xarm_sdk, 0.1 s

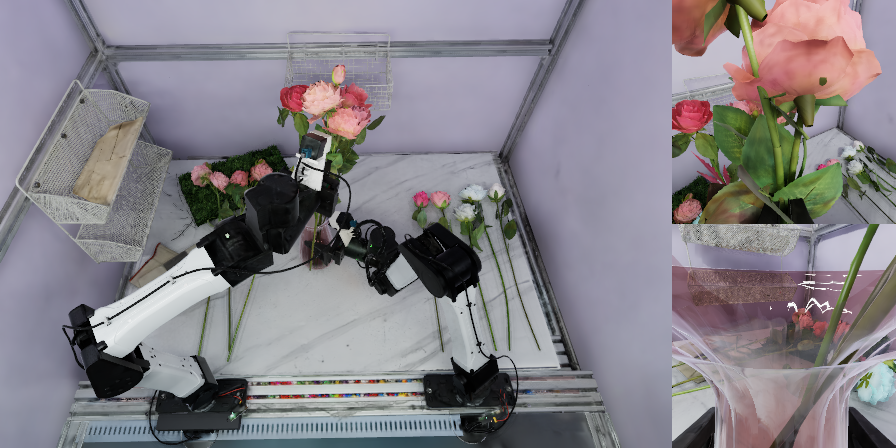R 370 42 130, 43 90 4, 90 -43 -1, 78. L 302 3 459, 89 -45 -8, -45 -89 -9, 4. Camera -194 -6 994, 56 0 -83, -2 -100 -1
right.set_servo_cartesian([369.6, 41.7, 129.7, -17.3, -87.3, -98.0])
right.set_gripper_position(707)
left.set_servo_cartesian([302.0, 3.2, 458.6, -134.2, -83.1, -72.6])
left.set_gripper_position(35)

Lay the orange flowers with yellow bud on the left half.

right.set_servo_cartesian([369.6, 41.7, 129.6, -17.9, -87.4, -97.4])
right.set_gripper_position(633)
left.set_servo_cartesian([303.1, 32.3, 428.1, -184.3, -80.6, -22.9])
left.set_gripper_position(0)
